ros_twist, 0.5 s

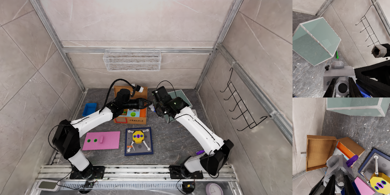R 316 -126 294, 61 14 -78, -72 -31 -62, 15. L 341 -76 288, 27 -92 -27, -50 -38 78, 20. Camera -131 -48 905, 65 -1 -76, 0 -100 1

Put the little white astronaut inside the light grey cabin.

right_twist: {linear: {x: -0.001, y: 0.002, z: 0.000}, angular: {x: 0.00, y: 0.01, z: 0.00}}
right_gripper: {position: 0.030}
left_twist: {linear: {x: 0.001, y: 0.001, z: -0.001}, angular: {x: 0.00, y: 0.00, z: 0.00}}
left_gripper: {position: 0.000}
